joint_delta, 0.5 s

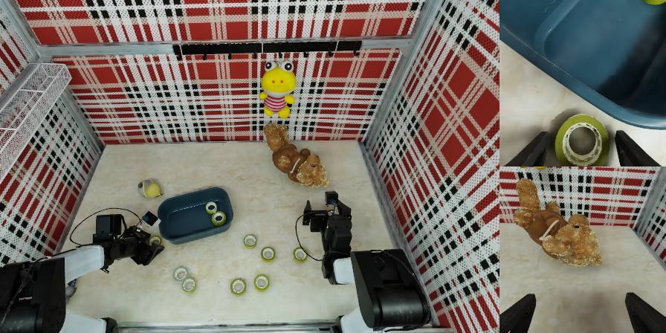R joints 3 89 16 59 5 -2, 383 -299 113, 97 -4 -24, -3 -100 4, 86. L joints 5 86 28 -3 27 37, 303 256 18, 48 -40 -78, -63 -77 1, 64. Camera -101 -70 904, 63 1 -78, -1 -100 -1

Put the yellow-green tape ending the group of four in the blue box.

L511459481495498502463
